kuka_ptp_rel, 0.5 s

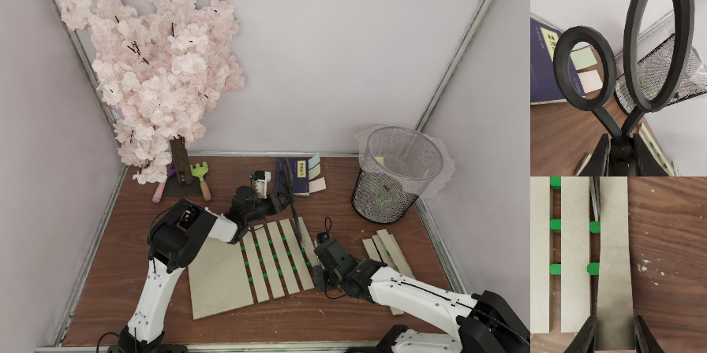R joints 40 70 31 -25 12 23, 221 -164 45, 46 11 -88, 26 -97 1, 32. L joints -33 130 69 53 26 -51, 457 -70 104, 52 -84 -12, -44 -39 81, 22. Camera -148 24 888, 66 -1 -75, 0 -100 2

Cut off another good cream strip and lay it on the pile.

R: PTP_REL {A1 -0.15, A2 -0.09, A3 -0.15, A4 0.09, A5 -0.06, A6 -0.13}
R: GRIP(0.0)
L: PTP_REL {A1 -1.22, A2 0.13, A3 -0.11, A4 0.72, A5 2.83, A6 -0.09}
L: GRIP(0.0)
